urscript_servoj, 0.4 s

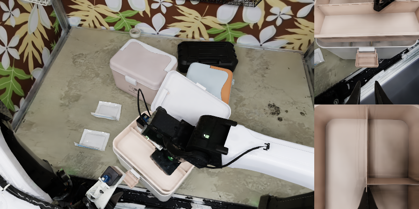R joints 72 83 67 -53 6 14, 111 5 156, 20 32 -93, 84 -54 -1, 2. L joints -130 71 48 -76 -45 -103, -6 110 144, 60 -37 -71, -52 -85 0, 23. Camera -104 -12 755, 52 8 -85, 16 -99 0
servoj([1.2612, 1.4416, 1.1750, -0.9227, 0.0988, 0.2520]) # right
rq_move(249) # right
servoj([-2.2746, 1.2330, 0.8310, -1.3245, -0.7791, -1.8017]) # left
rq_move(193) # left

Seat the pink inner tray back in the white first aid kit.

servoj([1.2715, 1.4376, 1.1763, -0.8990, 0.1179, 0.2548]) # right
rq_move(255) # right
rq_move(192) # left
